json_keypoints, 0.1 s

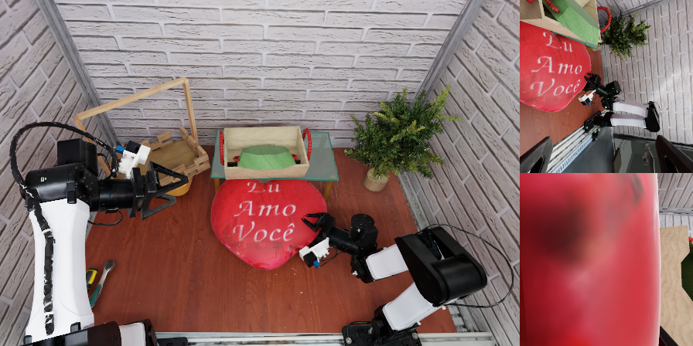R 310 -139 91, 62 74 -25, 12 22 97, 63. L 244 196 375, 31 -88 -37, -13 -42 90, 94. Camera -129 61 883, 63 -7 -77, -7 -100 4
{"right": {"points": [236.0, -227.9, 120.3, 305.5, -147.8, 50.2, 315.4, -129.2, 130.9]}, "left": {"points": [207.0, 300.6, 419.0, 237.1, 171.4, 425.7, 251.8, 219.8, 323.5]}}

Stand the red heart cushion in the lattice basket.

{"right": {"points": [211.3, -231.6, 128.8, 266.6, -134.8, 79.4, 273.0, -126.8, 121.0]}, "left": {"points": [204.0, 302.9, 417.7, 235.2, 174.1, 425.8, 249.6, 221.5, 323.1]}}
